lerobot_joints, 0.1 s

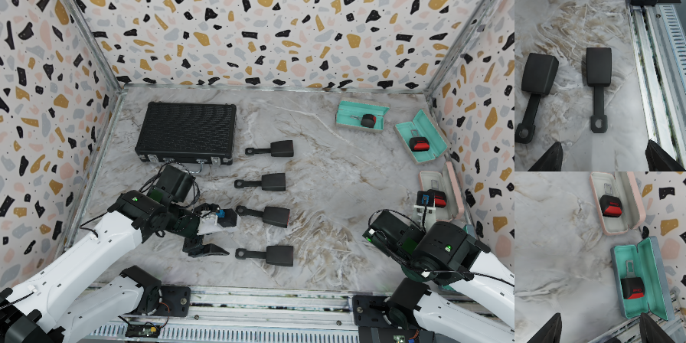R joints 48 45 44 -90 43 58, 135 -328 164, 49 -48 -73, -28 -88 39, 60. L joints -26 57 37 -49 43 55, 126 115 131, -5 -72 -69, -100 2 4, 65. Camera -94 32 823, 51 2 -86, 5 -100 0
{"right_j1.pos": 48.1, "right_j2.pos": 45.4, "right_j3.pos": 44.2, "right_j4.pos": -90.3, "right_j5.pos": 43.3, "right_j6.pos": 58.3, "right_grip.pos": 66, "left_j1.pos": -26.4, "left_j2.pos": 56.5, "left_j3.pos": 37.4, "left_j4.pos": -49.1, "left_j5.pos": 42.8, "left_j6.pos": 55.5, "left_grip.pos": 72}

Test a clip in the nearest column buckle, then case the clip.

{"done": true}
